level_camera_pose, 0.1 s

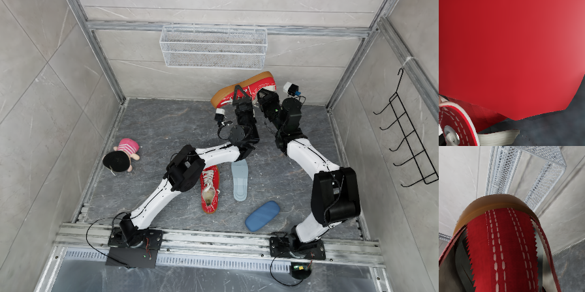R 149 600 651, -42 -6 91, 29 94 19, 9. L 76 616 657, -22 -38 90, -19 -88 -42, 86. Camera 938, 0 83 56, 100 0 0
R537650413458494591529594519009 L519654414478462590481412458086

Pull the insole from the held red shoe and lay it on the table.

R538647408457490590528593524008 L519654414477462590481411458045
